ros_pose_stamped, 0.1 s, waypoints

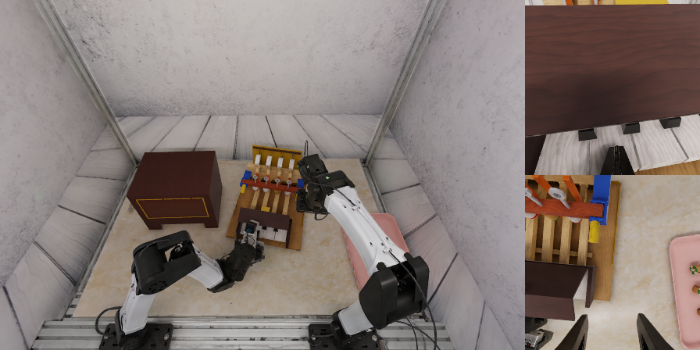R 330 -220 215, 40 -2 -92, -11 -99 -2, 45. L 321 -45 52, 90 -33 -30, -34 -94 2, 0. Camera -129 -73 881, 67 1 -74, 0 -100 -1
right_pose: {position: {x: 0.3305, y: -0.2204, z: 0.2155}, orientation: {x: 0.978, y: -0.054, z: 0.203, w: 0.001}}
right_gripper: {position: 0.0453}
left_pose: {position: {x: 0.3209, y: -0.0453, z: 0.0524}, orientation: {x: 0.794, y: -0.134, z: 0.583, w: 0.111}}
left_gripper: {position: 0.0000}

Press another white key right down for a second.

right_pose: {position: {x: 0.3305, y: -0.2201, z: 0.2157}, orientation: {x: 0.978, y: -0.053, z: 0.203, w: 0.002}}
right_gripper: {position: 0.0456}
left_pose: {position: {x: 0.3209, y: -0.0403, z: 0.0312}, orientation: {x: 0.806, y: -0.147, z: 0.565, w: 0.095}}
